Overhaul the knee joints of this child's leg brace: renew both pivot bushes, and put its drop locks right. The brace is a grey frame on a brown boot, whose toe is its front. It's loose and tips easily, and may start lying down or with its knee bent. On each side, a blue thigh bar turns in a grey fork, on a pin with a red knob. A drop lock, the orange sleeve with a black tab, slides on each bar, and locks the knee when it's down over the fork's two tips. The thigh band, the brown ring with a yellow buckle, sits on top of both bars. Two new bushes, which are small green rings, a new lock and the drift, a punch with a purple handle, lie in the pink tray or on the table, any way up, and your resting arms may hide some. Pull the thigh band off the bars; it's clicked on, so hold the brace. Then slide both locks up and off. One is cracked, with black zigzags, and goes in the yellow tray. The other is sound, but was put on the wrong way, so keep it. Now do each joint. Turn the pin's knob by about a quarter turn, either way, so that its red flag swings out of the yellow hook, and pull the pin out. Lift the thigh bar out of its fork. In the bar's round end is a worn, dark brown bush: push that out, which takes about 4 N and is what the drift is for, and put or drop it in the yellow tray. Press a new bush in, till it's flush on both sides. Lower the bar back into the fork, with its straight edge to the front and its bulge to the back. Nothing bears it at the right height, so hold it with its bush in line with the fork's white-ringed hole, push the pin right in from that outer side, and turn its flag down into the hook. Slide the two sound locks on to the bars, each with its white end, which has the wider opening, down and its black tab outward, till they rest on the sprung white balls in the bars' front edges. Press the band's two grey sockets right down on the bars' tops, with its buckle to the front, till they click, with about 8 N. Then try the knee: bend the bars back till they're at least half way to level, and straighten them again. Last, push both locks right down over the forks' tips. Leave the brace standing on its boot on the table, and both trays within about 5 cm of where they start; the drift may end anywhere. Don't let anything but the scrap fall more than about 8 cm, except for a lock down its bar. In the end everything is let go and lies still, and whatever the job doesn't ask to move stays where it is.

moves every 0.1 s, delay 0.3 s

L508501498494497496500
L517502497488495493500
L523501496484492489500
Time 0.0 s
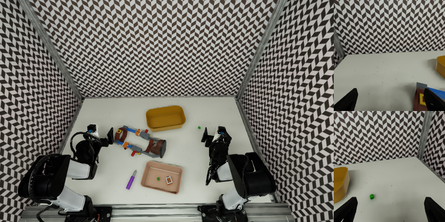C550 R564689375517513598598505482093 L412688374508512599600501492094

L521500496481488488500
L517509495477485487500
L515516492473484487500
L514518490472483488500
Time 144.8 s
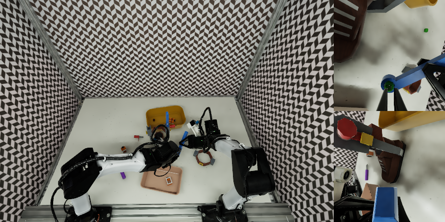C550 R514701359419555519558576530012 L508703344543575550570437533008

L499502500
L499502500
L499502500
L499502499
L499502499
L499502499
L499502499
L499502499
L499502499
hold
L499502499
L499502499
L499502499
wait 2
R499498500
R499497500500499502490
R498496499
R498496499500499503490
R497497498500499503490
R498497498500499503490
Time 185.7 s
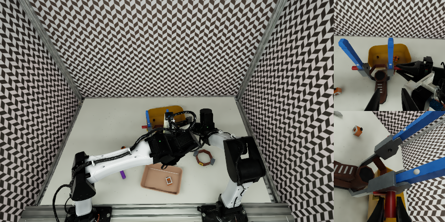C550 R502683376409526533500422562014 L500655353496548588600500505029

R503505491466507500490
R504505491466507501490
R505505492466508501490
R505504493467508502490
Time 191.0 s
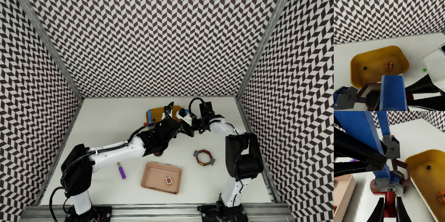C550 R506684373411544511518514597014 L501670372517547587598499481012

R509500500494499501490 L485499502
R505499501495500501490 L487497501
R501491507499499502490 L487496501
R500484512503500503490 L488496501
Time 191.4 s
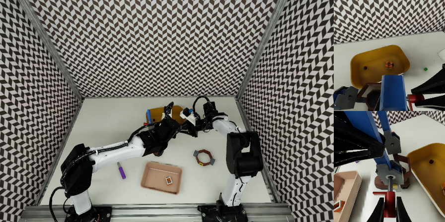C550 R509685372410543507518522596014 L500671373517548586598500481012

R500482514505500503490 L491496500
R500483514506500504490 L495495498
R500482514506500504490 L499495496
R500482515505500504490 L502495496
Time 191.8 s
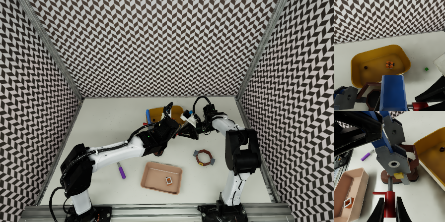C550 R511689368411545501519536592014 L500671373517548586598500481012

R500481516504500504490 L505495495
R500482516506500505490 L504495496
R500482515507500505490 L504495497
R500482514508500505490 L503495498
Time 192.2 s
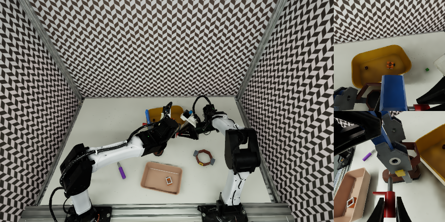C550 R511690368411546498519540590014 L499671373516548586598500481012

R500481514509500505490 L503495498
R499481515510500505490 L503495498
R499483513509500505490 L503495498
R498487509507499504490 L503496499
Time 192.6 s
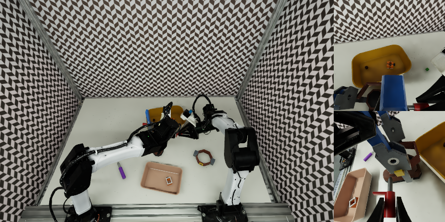C550 R511690368411546497519542589014 L499671373516548586598500482012

R498491505505499503490 L503497499
R499495503503500502490 L501502500
L501505500
L501505501
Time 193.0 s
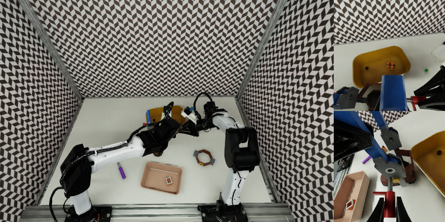C550 R511686371410543500518538591014 L500669372515547587598500482012

L501505500
R500502498 L501504500
R501501498 L501502500
R501501497
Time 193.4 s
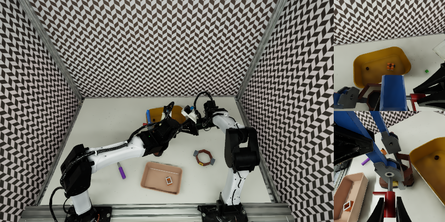C550 R511685373409541501517535592014 L500669372514546587599501483012

R501501498
R500501498
hold
hold
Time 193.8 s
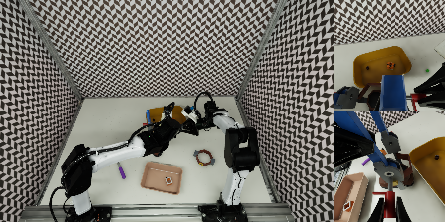C550 R511685372409541501517535592014 L500670373514546587599501483012

hold
hold
R510499498
R521500496
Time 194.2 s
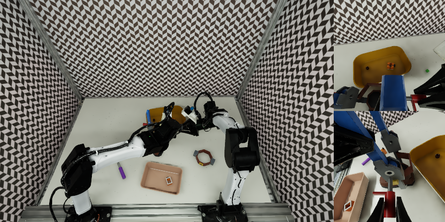C550 R511685372409541501517536592014 L500670373514546587599501483012

R527508495503500498490
R527516496505499496490
R515528500508497494490
R506540503510497491490
R497546512512498488490
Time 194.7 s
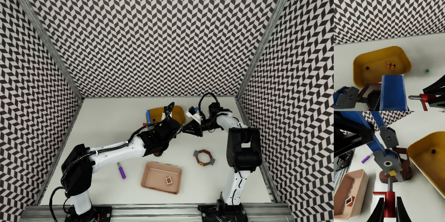C550 R517686372409542503520535591014 L500670373514547587599501483012

R492545524516500486490
R488536530518502485490
R486530531519504486490
R492527525515505488490
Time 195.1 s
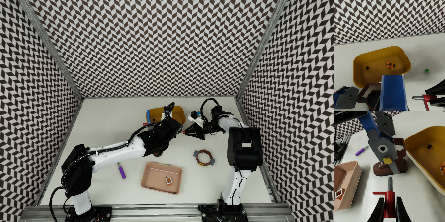C550 R520693372411546507521526594014 L500670373514547587599501483012

R497523522514505490490
R501526518511504493490
R501532514508503494490
R499540511505502496490
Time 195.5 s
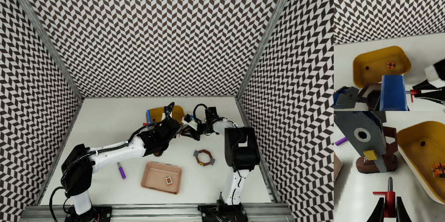C550 R516701376416553514523511597014 L500670372514547587599501483012

R499546509503502496490
R498543508503501496490
R498535508503501496490
R498521509504500497490
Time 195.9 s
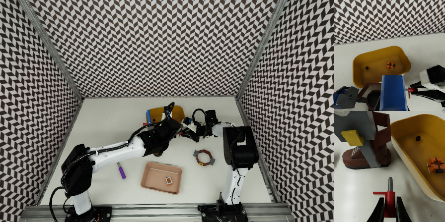C550 R516709379418554520526504597014 L500670372515547587599501483012

R498514507503500497490
R498511505503500497490
R498511504502500497490
R498511504501500497490
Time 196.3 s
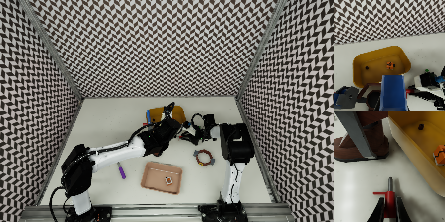C550 R516717379419555521526503596014 L500670372515547587599501483012

R498511503501500497490
R498510502500500497522
R499506503501500498522
R500502503501501499518
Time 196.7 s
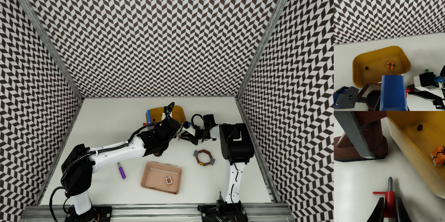C550 R516717380419555521526501596014 L500670372515547587599501483012

R501500503
hold
hold
R500487499
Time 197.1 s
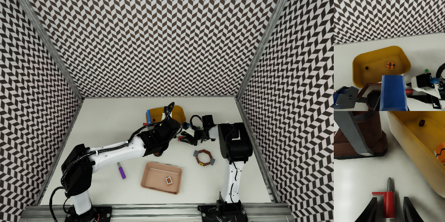C550 R516719380420556522527500596034 L500670372515547587599501483012

R500474499
R501460499
R502445501501500502500
R502449502502500502500
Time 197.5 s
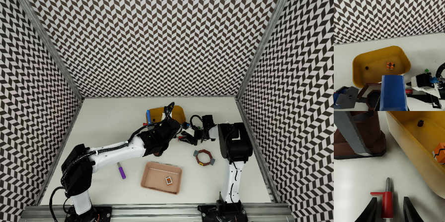C550 R516719381420556522527501596034 L500670372515547587599501483012

R498451495502499507528
R493454486501497513528
R485453479502495520515
R478451474504494525500
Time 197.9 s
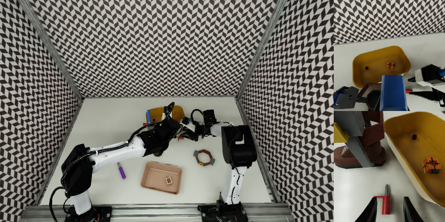C550 R516708382420556523527498596041 L500670372515547587599501483012

R474456477506494526500
R472459483507493525500
R470462492509494521500
R471465497509495518500
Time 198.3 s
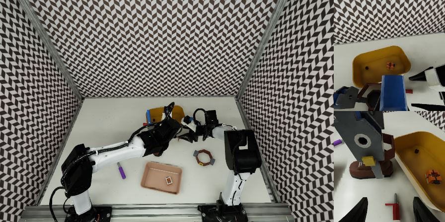C550 R513699377413544522526503596062 L500670372515547587599501483012

R473470501508496513500
R474478503506497509500
R476485504504498506500
R477490504503499504500
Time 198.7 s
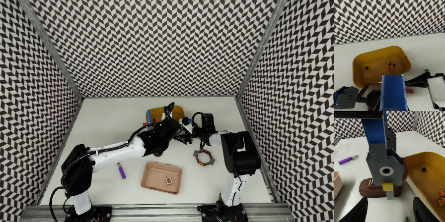C550 R504693373406527521522503597062 L500670372515547587599501483012

R486491506503500503500
R493491507503501502500
R499491508503502501500
R500491508504502501500
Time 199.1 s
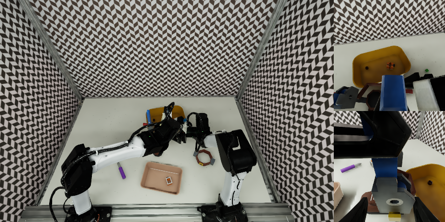C550 R496690372404521517519503598062 L500670372515547587599501483012

R500492507504502501500
R500492506504501501500
R500493505503501500460
R500495503502501500460
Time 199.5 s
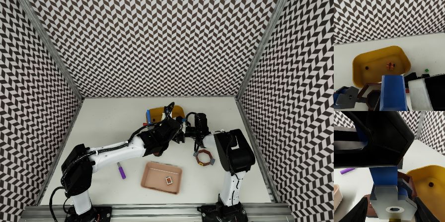C550 R495690373404521518519503598062 L500670372515547587599501483012

R501498502501500500460
R500498500501500500461
R500498500501500500461
R500498500501500500461
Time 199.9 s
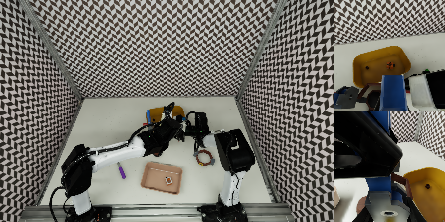C550 R495689374404520519520501598040 L500670372515547587599501483012

R500499500 L499493501
R500500500 L498485502
L498477502499500500490
L499468502
L498460502
L498457501
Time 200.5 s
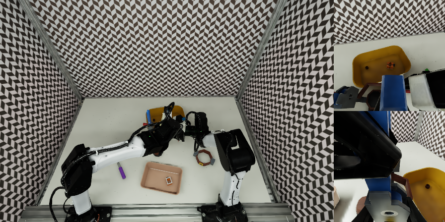C550 R495689374404520519520501598040 L500670372515547587599501483012

L497458500
L497460499
R500499500 L497472499
R500498500 L496484498
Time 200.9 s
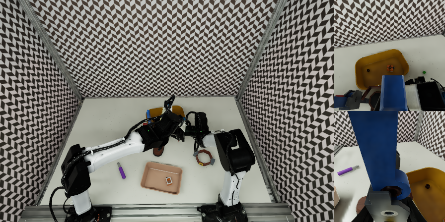C550 R495689374404520519520501598040 L500661373515548586598501482012

R500498500501500500523 L494495498499499503490
R500498500501500500523 L495495499
R500498500500500500521 L496493499
L497492500
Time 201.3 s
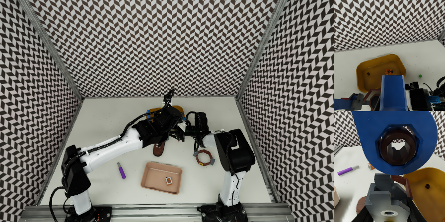C550 R495689374404520519520501598040 L501654373516547587598500482012

L497493500
L497496501
L497498500
R509500498 L498498500
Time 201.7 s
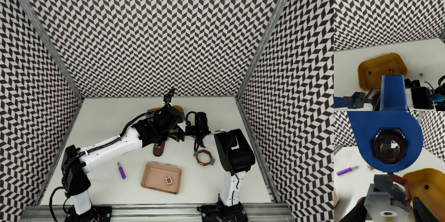C550 R495688375404520520520500598061 L500653373516548586598501482012

R515500497 L498497501
R519500496 L498497501
R519499495 L499497501
R516501492 L499498500
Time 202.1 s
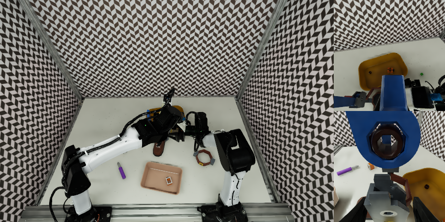C550 R495688375404520520520500598061 L500653373515549586598501482012

R512502490498498501500 L500498501
R511503489498498501500
R512503489498498500500
R512503489498498500500
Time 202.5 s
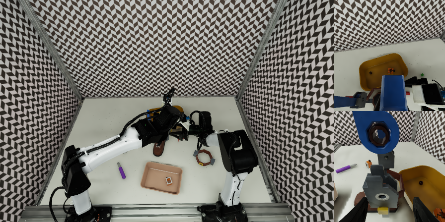C550 R500688376404520522522499598061 L500653373515548586598502482012

R512502490497497501500
R509503490497497501500
R506504490496497501500
R503504490497498501500
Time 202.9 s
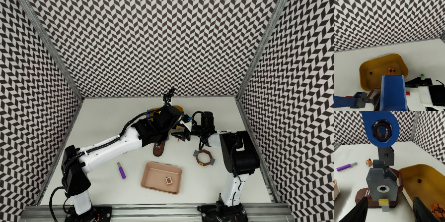C550 R503688375405520522522498597061 L500652373514548587598502483012

R502503491497498501500
R503502492497498501500
R503502492498498501500
R502502493
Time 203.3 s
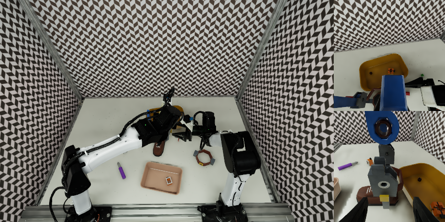C550 R504688375404520522522498598061 L500652373514548587598502483012

R502502495
R501501497
hold
hold
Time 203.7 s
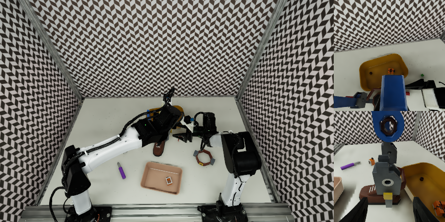C550 R505688373404520520521500598061 L500652373514548587598502483012

hold
hold
R506503491498505499500 L503493511497501496490
R512505482497509497500 L507485522495503492490
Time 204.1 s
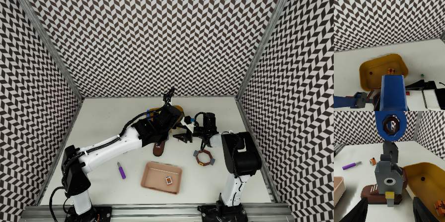C550 R505688373404520519520501598061 L500652373514548587598502483012

R510503476497513496500 L507483534492505488490
R504499479499515495500 L504490537489508488490
R500499485500515495500 L504501529488509491490
R491499484499516495500 L504509528486512490490
R484498482498517495500 L503512528486514488490
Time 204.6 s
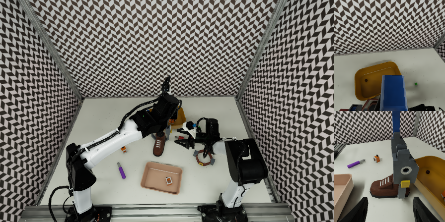C550 R508690365405522522524504597061 L501644380519545587598493483012

R483496484498517496500 L503512526487513488490
R480494488499518496500 L496515527488513486490
R478494491498520496500 L495518525489515484490
R478496491498519497500 L497518521490515484490
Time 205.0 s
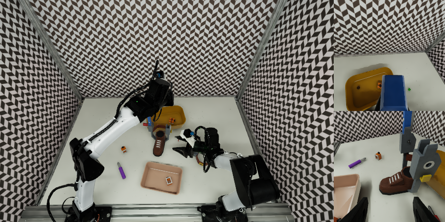C550 R505690354410529533536505593061 L498640394531549582595477478012

R479498493497520497500 L494523522492515484490
R480501496496521497500 L493528520493515483490
R478502496496520497500 L493532518494516483490
R477501497496521497479 L490529514496516482490
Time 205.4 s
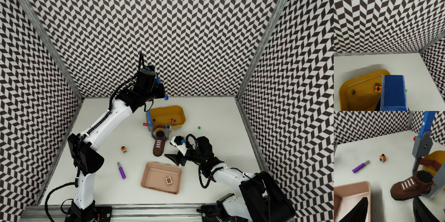C550 R496687345414532541544503590061 L491643405543550575589462474012

R476499499497521498479 L490522512499516481490
R473495500498521499488 L490522508500516481490
R481491508500519501500 L497508503502514484490
R478492508500519501500 L498509500504513485490
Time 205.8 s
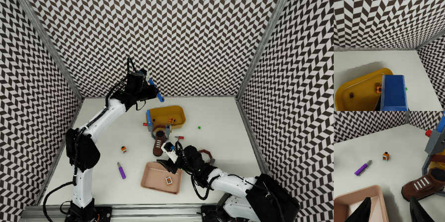C550 R487690337420539547552504585047 L483656412555550567581449472012

R473494506500519501500 L497514498504513485490
R462495499500518500500 L493528496502514486490
R471493502501516502500 L494519496502512488490
R473494505501517502500 L494516497503511489490
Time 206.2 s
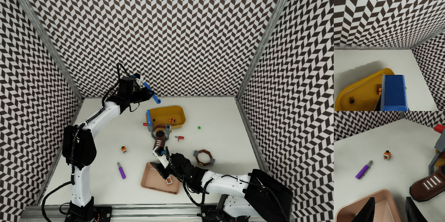C550 R480691333427543553561504579041 L478663416565543562572439467012

R471498505501518502500 L497520495503511489490
R461501501500518501500 L496529492502512490490
R469499500500515502500 L498528492501510492490
R472501503500516502500 L497526492500510493490
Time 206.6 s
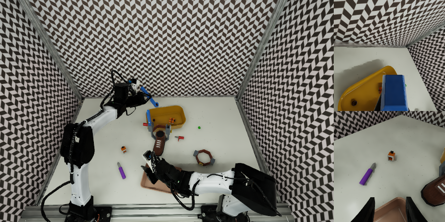C550 R470693330434547559567503574041 L473671416573536559564433462012

R471505504501517502500 L499521491501510493490
R462511501500517500500 L498521489502510492490
R472508499501513501500 L499518490501508494490
R475509502501514501500 L501514490500507496490
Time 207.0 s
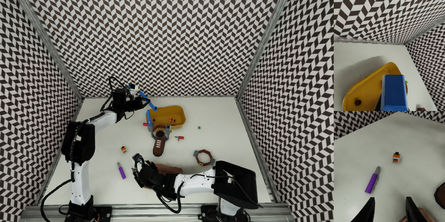C550 R459695328440549563574502568041 L471679416578532555558429459012

R477511505501515501500 L503506491500506497490
R473513504501514501500 L504503491500506497490
R477515502501512500500 L503504491500505498490
R484513503502511500500 L503505491499505498490
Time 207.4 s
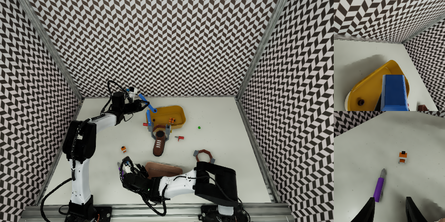C550 R449699327447552567579502561041 L469683416580528553554428456012

R486511504502510501500 L502506492499504498490
R488509503503509501500 L501504495499503499490
R491506502503508501500 L500503498
R493505502503507502500
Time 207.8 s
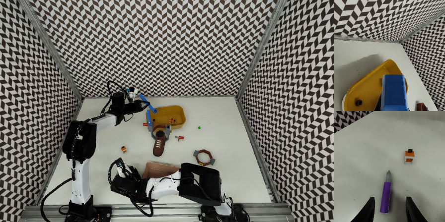C550 R442704327453554570583501556041 L470683414582526551551427454012

R494505502503506502500 L499502500
R493507502504506502500 L499502501
R492508502504506502500 L500502500
R492507502504506502500 L500502500
